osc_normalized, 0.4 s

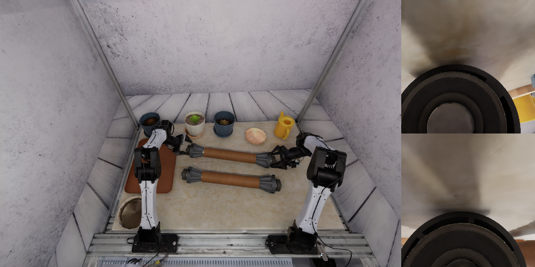R 401 -306 58, 10 73 -68, -99 14 0, 75. L 490 172 68, 9 -72 -69, 95 -16 29, 75. Camera -123 50 924, 65 5 -76, 1 -100 -5

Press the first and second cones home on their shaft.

[0.012, 0.075, -0.004, 0.003, 0.000, 0.008, -0.70, -0.009, -0.063, 0.001, -0.004, 0.004, -0.003, -0.70]
